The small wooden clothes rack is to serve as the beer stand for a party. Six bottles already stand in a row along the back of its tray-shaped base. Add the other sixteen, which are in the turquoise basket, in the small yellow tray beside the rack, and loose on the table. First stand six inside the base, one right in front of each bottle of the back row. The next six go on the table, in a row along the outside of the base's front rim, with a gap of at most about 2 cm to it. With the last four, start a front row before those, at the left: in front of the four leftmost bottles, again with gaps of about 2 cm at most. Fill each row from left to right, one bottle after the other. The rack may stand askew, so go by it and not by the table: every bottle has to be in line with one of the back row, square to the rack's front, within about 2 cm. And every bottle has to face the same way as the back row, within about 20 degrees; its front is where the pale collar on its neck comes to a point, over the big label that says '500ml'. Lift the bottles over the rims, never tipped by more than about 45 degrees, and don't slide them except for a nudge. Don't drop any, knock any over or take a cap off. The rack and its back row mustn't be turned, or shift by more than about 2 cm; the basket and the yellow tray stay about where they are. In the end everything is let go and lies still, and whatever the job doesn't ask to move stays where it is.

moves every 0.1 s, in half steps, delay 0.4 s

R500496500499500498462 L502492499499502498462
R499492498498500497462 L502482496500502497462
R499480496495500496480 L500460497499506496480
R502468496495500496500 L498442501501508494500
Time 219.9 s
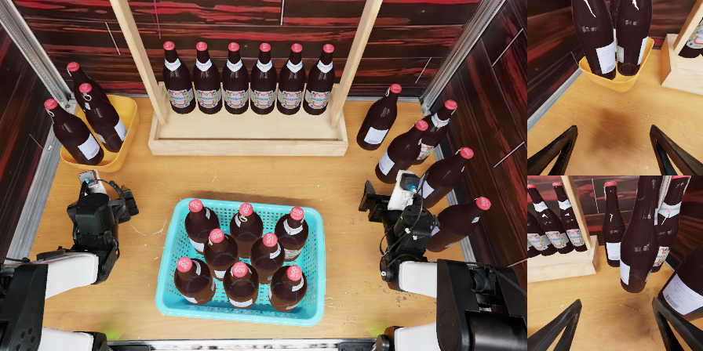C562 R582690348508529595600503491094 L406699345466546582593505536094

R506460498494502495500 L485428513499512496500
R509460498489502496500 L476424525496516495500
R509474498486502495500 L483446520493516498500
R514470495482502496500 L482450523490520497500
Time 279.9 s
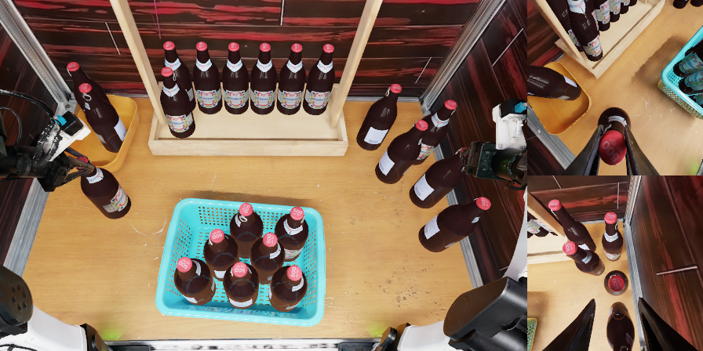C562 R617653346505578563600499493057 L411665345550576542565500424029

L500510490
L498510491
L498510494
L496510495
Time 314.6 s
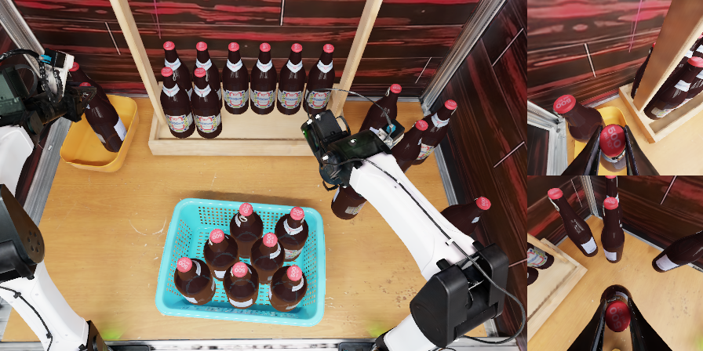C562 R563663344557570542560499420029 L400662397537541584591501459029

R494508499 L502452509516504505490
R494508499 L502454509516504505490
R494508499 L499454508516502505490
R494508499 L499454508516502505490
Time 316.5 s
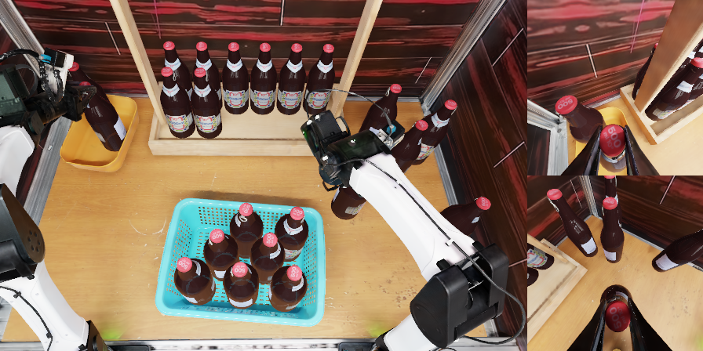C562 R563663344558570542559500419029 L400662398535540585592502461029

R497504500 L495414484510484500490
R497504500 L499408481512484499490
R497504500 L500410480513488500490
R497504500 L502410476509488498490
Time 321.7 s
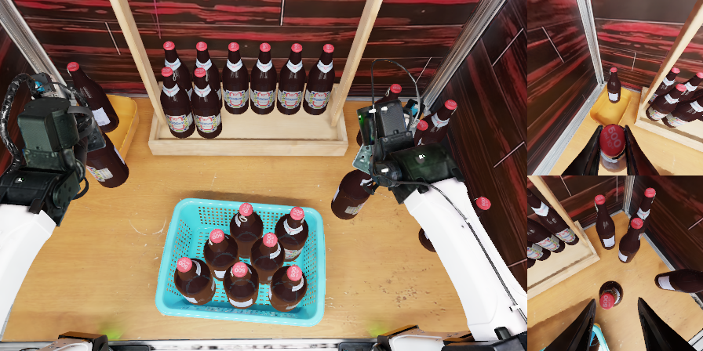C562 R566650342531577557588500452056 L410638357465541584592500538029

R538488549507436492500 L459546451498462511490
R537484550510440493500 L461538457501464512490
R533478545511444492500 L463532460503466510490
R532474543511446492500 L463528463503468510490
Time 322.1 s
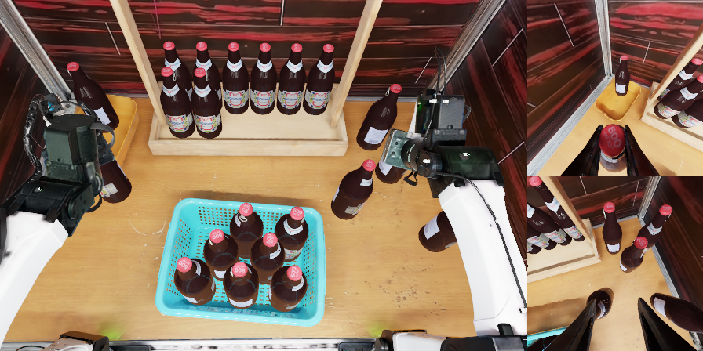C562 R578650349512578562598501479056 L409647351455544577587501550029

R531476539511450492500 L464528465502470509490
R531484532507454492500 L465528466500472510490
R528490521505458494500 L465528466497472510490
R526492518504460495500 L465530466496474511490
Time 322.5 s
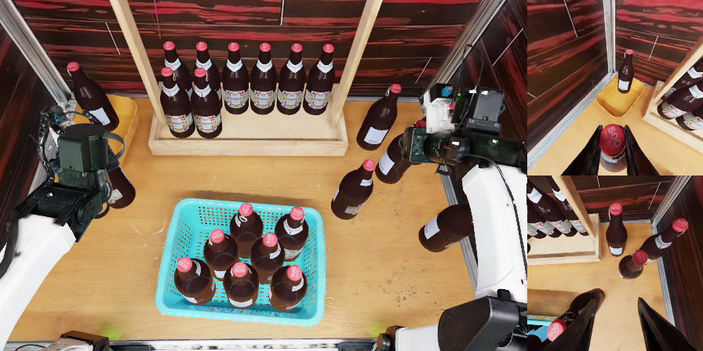C562 R586653355497579562600502502056 L409652350451544575584499555029

R523492515504464495500 L464528465494474512490
R520494513504468495500 L464528465493474515490
R512492506504474495500 L464528465492476516490
R510494503502478496500 L462526466492476516490
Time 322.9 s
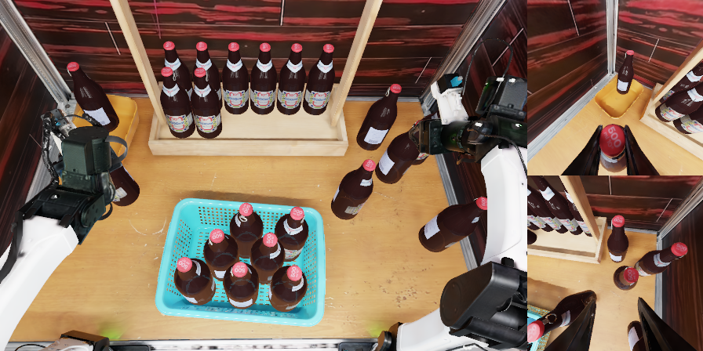C562 R592652361486578562598501520056 L410653350451543576582494556029

R511492504502480496500 L462526466491476514490
R512492506502484496500 L461526464491476514490
R514494505502484496500 L463522467491476514490
R515496504502484496500 L466514471492480513490
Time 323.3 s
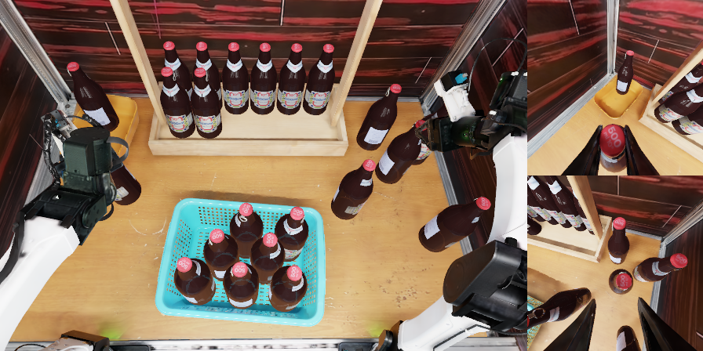C562 R595653363479578559595501532056 L410653350451543576582493557029

R514494505502486496500 L473502477497482512490
R512496503502488496500 L478496484498486511490
R507494500500490497500 L482496486499490508490
R505492496502492499500 L487496490498494507490
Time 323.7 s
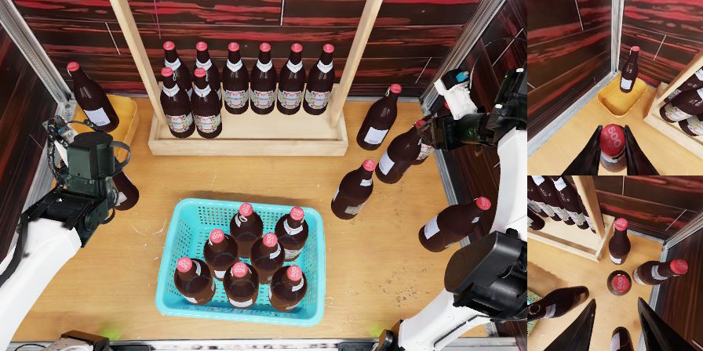C562 R597653365476578558593500538056 L409656349448544574580495559029

R505492496503494498500 L492500493498496504490
R505492496 L496500495
R506492498 L498500497
R505494496
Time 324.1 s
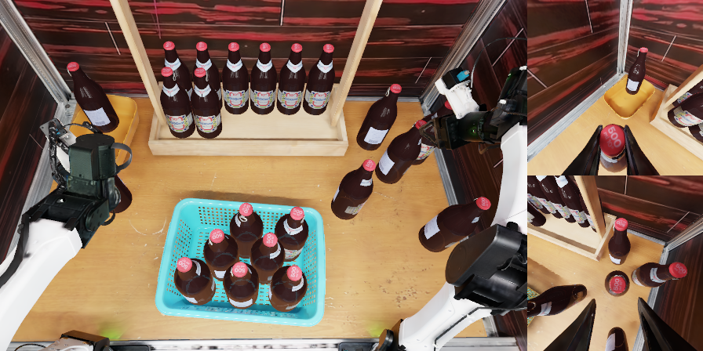C562 R598654366474578557591500542056 L406656347442542570577499564029

R504494499
R500494500
R500494500
hold
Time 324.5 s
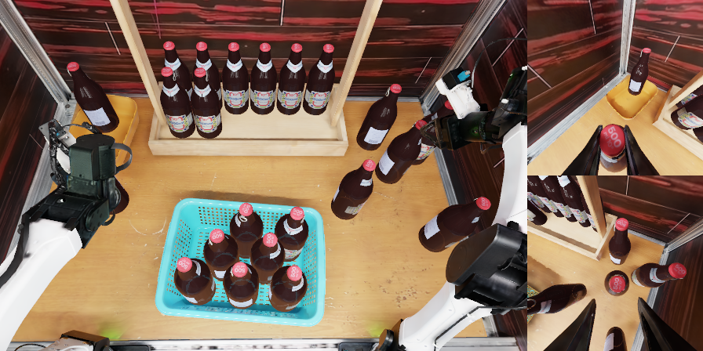C562 R598653365473578557590499544056 L405656346440541569576500566029

hold
hold
hold
R498506507 L502508496
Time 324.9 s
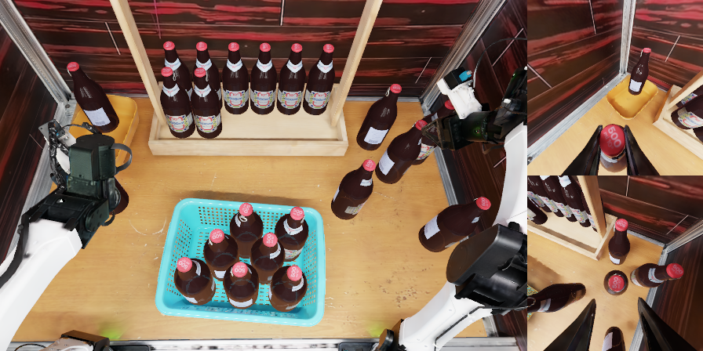C562 R599653365473578557589498545056 L405656346440541569576500566029

R494514512 L503516490
R490524520 L504524492
R490536527 L503526498
R487550532 L504520505
R487556537 L504514509506500498490
R492556536 L504508512508500497490
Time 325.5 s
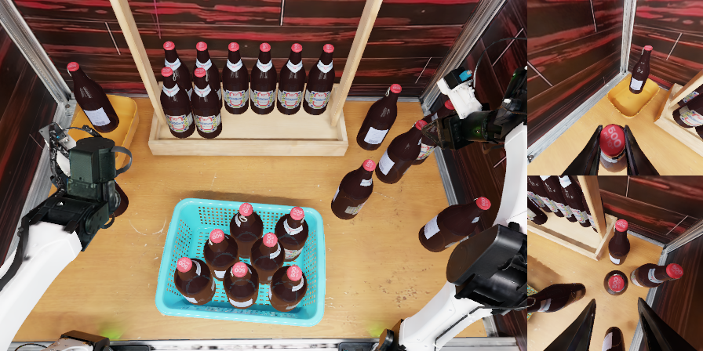C562 R599653365473578557589498545056 L405657345440542568576501566029

R495550534 L505508514508500497490
R497542527497506500493 L504510512506500498490
R498534521499506498493 L504512509
R501528514499504498482 L504512509
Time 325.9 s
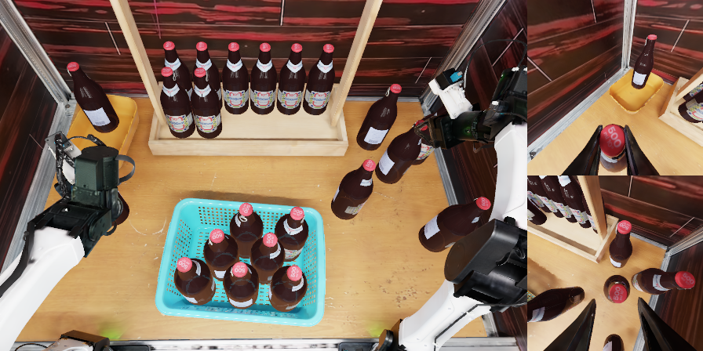C562 R597656368472577557589498546056 L405663343440544567576504565029

R502526509497504500485 L503512508
R503522508496504498492 L503512508
R502522506 L505512506
R502522506 L505512506
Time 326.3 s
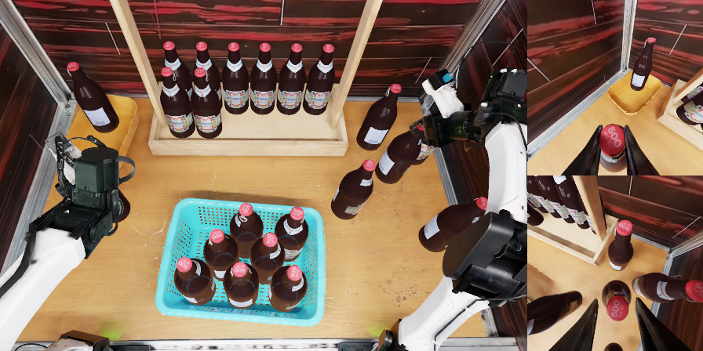C562 R596660372472577558589499546047 L405663344440542568576501565029

R502520506 L505512506
R501518504497504500485 L505512506
R500514503497502500485 L504512505
R501508502499502498492 L502512503
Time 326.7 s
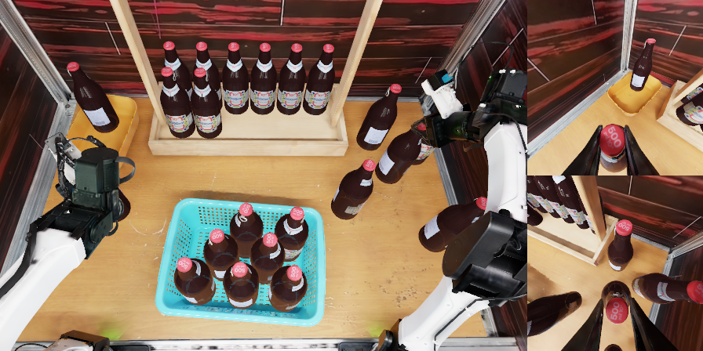C562 R596661372472576558589498545036 L405663344440541569576501566029

R503508500499502498493 L503512500
R503508500499502498493 L503512500
R503508500499500498493 L503512500
R500490507506498498472 L503512500
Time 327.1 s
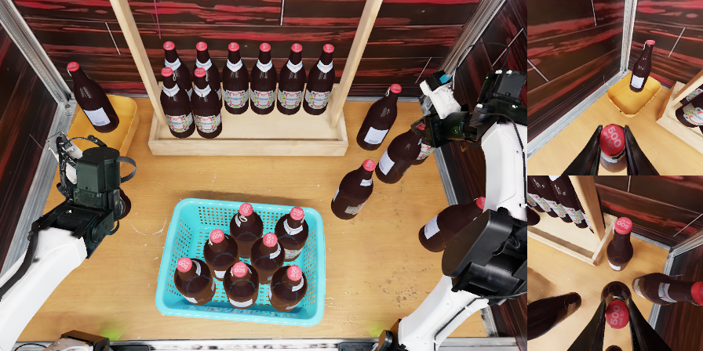C562 R596662373473577558590499544029 L405663344440540569575500566029

R500474513512498496490 L503510500
R500472513513498498490 L502510499
R500472513513498498490 L502510499
R500472513512496496490 L503510498
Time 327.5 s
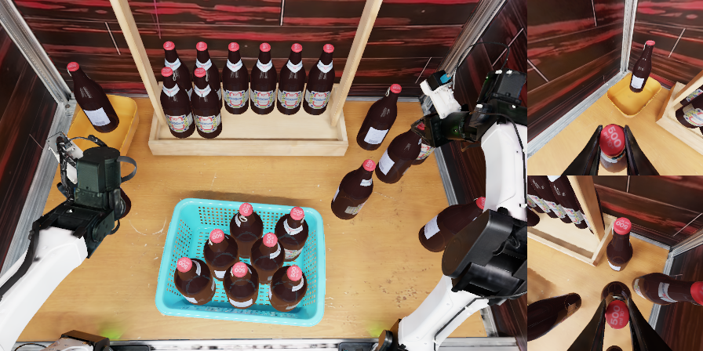C562 R596662373473577558590499544029 L405663345440540569575500566029

R500472513512496496490 L503510498
R500472513512496496490 L502510499
R500472513512496496490 L502510499
R500472513512496496490 L503510498
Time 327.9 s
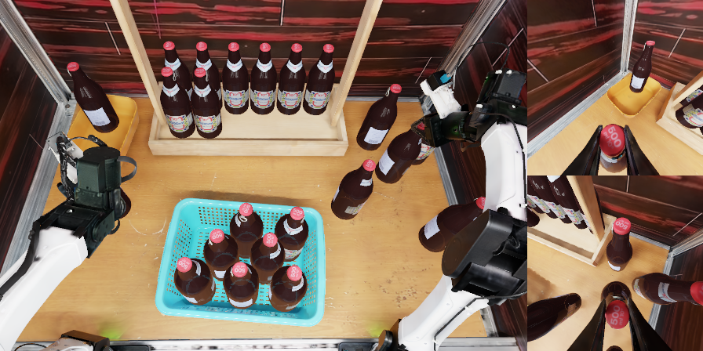C562 R596662373473577558590499544029 L405663345439540569575500566029

R500472513513498498490 L504510499
R501472512512498496490 L503510498
R501474512512498496490 L502510499
R501474512512498496490 L502510499
R500474510510498497490 L502510499
R502474509512498499490 L503508498
R504470505509506498490 L502508499
R507466500504516499490 L502508499
R506458495504520499490 L500508497
R504450489504520499490 L502508499
R502444486504520499490 L502508499
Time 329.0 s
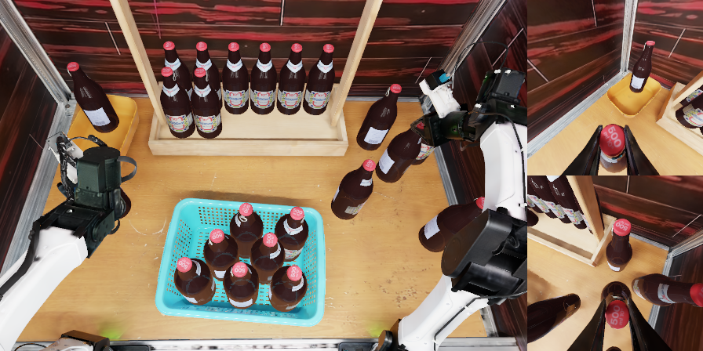C562 R596662374473577558590498544029 L405663345439540569575500566029

R503440480506518498490 L502508499
R503436478506518498490 L502508499
R501434472504518499490 L502508499
R498434467504518502490 L500508497
